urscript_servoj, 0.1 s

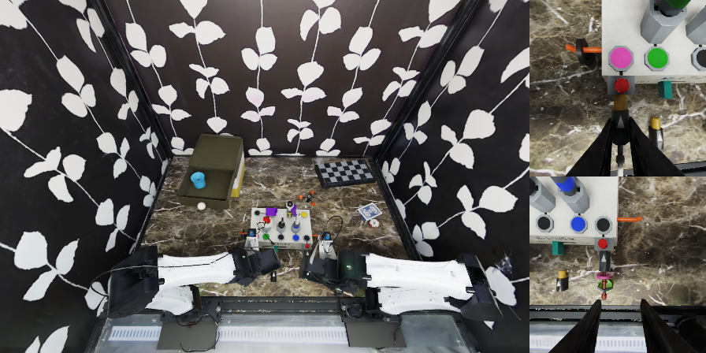R joints 78 67 48 -65 25 76, 110 -133 125, 41 0 -91, 0 -100 0, 51. L joints -70 76 39 -39 -27 -65, 154 98 71, 50 -6 -87, -4 -100 5, 22. Camera -118 68 886, 63 -1 -77, 0 -100 1
servoj([1.3676, 1.1630, 0.8382, -1.1397, 0.4292, 1.3209]) # right
rq_move(114) # right
servoj([-1.2298, 1.3284, 0.6856, -0.6738, -0.4790, -1.1344]) # left
rq_move(196) # left

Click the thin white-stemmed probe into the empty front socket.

rq_move(113) # right
servoj([-1.2058, 1.3491, 0.6984, -0.6432, -0.4963, -1.1040]) # left
rq_move(223) # left
